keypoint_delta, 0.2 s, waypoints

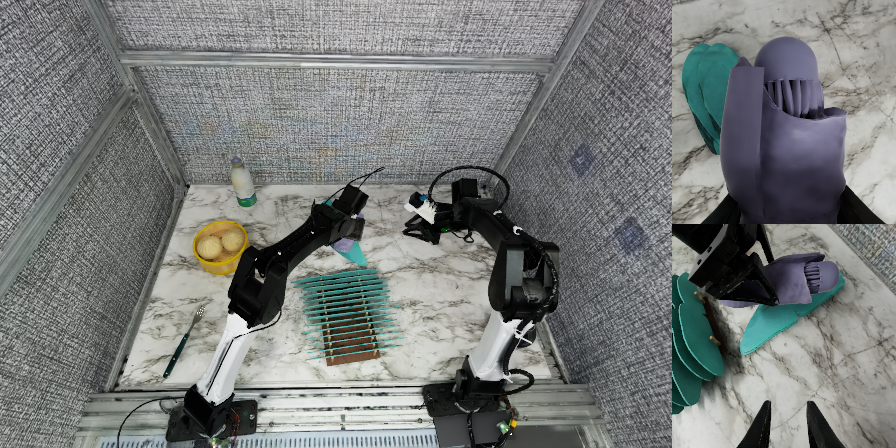R 232 756 573, -74 62 27, 35 1 94, 26. L 61 802 609, 20 81 55, 96 -4 -29, 53. Camera 896, 2 79 61, 100 -3 0

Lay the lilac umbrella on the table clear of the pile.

R500500500502500504498500496 L487501496491501503503500497
